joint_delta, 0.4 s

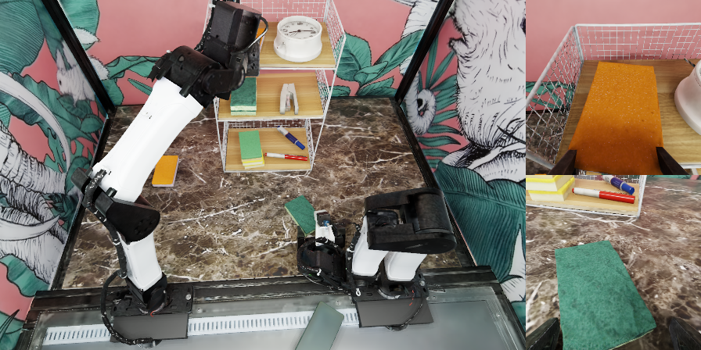R joints 81 99 6 39 63 49, 177 -140 21, 92 10 -38, 12 -99 3, 91. L joints -43 104 130 -53 -38 -16, 403 59 458, 93 -5 -36, -6 -100 -2, 56. Camera -190 38 838, 57 -4 -82, -6 -100 0

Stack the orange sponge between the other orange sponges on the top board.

R486545497576478482501 L519531514530531508460
